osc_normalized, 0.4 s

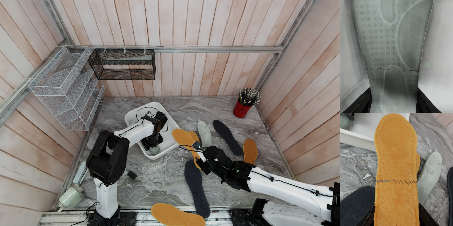R 252 -99 103, 67 27 -69, 60 -75 29, 57. L 348 156 34, 13 14 -98, 54 -84 -4, 60. Camera -51 61 801, 63 -1 -77, -2 -100 0

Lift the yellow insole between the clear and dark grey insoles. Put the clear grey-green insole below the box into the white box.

[-0.008, 0.031, -0.041, -0.013, 0.001, 0.016, 0.66, -0.007, -0.002, -0.028, 0.002, 0.005, -0.002, 0.60]
